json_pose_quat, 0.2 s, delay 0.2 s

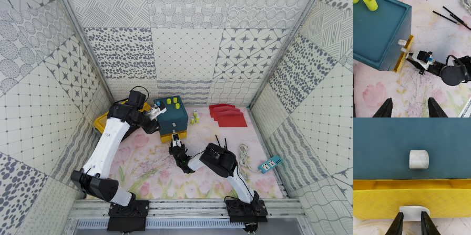R 387 71 47, 94 21 -26, 22 -98 0, 20. L 319 159 314, 34 -45 -82, -79 -61 1, 42. Camera -110 63 901, 63 -1 -77, -1 -100 0
{"right": {"position": [0.387, 0.071, 0.047], "rotation": [0.068, -0.788, -0.087, -0.605], "gripper": 0.020}, "left": {"position": [0.319, 0.159, 0.314], "rotation": [0.134, 0.858, -0.419, 0.266], "gripper": 0.042}}

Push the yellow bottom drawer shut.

{"right": {"position": [0.409, 0.076, 0.039], "rotation": [0.064, -0.794, -0.095, -0.597]}, "left": {"rotation": [0.134, 0.858, -0.419, 0.265]}}
